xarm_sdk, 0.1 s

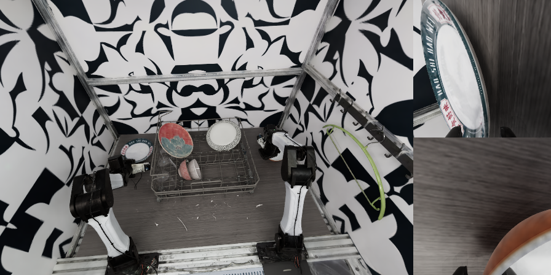R 463 -388 30, 18 -17 -97, 21 -96 21, 22. L 477 394 42, 82 0 -57, -57 0 -82, 26. Camera -125 10 862, 68 -5 -73, -8 -100 -1
right.set_servo_cartesian([463.2, -388.1, 30.4, 168.0, -7.6, 14.2])
right.set_gripper_position(215)
left.set_servo_cartesian([477.2, 393.7, 42.1, -124.7, 0.2, -90.3])
left.set_gripper_position(259)

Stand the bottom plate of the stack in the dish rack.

right.set_servo_cartesian([465.8, -385.1, 35.7, 169.1, -8.1, 16.2])
right.set_gripper_position(180)
left.set_servo_cartesian([486.4, 397.4, 30.8, -126.1, 0.0, -90.2])
left.set_gripper_position(271)
